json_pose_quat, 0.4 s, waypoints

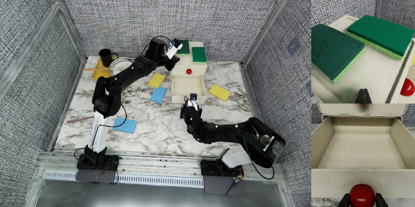R 309 -147 117, 95 1 -32, 1 -100 1, 31. L 510 -76 238, 54 -73 -41, -81 -59 -2, 0. Camera -200 6 900, 54 3 -84, 5 -100 0
{"right": {"position": [0.309, -0.147, 0.117], "rotation": [0.000, 0.813, 0.005, 0.582], "gripper": 0.031}, "left": {"position": [0.510, -0.076, 0.238], "rotation": [0.237, 0.746, -0.389, 0.486], "gripper": 0.000}}

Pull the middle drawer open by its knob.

{"right": {"position": [0.307, -0.144, 0.121], "rotation": [-0.001, 0.811, 0.007, 0.585], "gripper": 0.000}, "left": {"position": [0.507, -0.074, 0.224], "rotation": [0.239, 0.758, -0.388, 0.466]}}
